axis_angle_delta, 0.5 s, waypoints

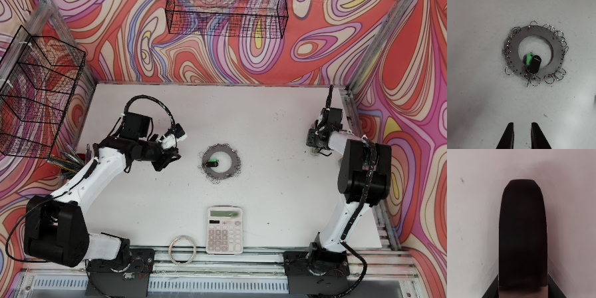R 454 -375 17, 50 -10 -86, -19 -98 0, 34. L 308 148 142, 32 -57 -76, -85 -52 3, 15. Camera -123 -5 932, 50 0 -87, 1 -100 1

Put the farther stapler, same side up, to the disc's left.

right position: 0.5 -0.1 0.3; rotation: 0.01 -1.00 0.00 1.1; gripper: 0.0
left position: -3.2 6.9 3.2; rotation: 0.14 0.13 0.98 18.2; gripper: 1.6
